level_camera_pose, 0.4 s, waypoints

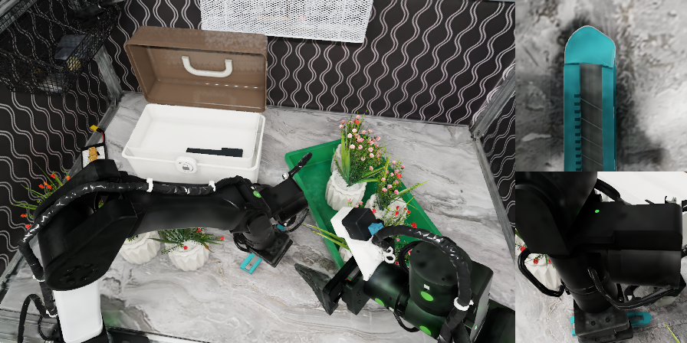R 104 477 223, -65 37 66, 71 0 70, 100. L 19 693 325, 14 98 17, 80 -1 -60, 61. Camera 720, 0 79 62, 100 0 0
R526619306435537566571500570100 L505673331514598517580499440061

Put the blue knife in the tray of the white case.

L504675332513598517579500439060
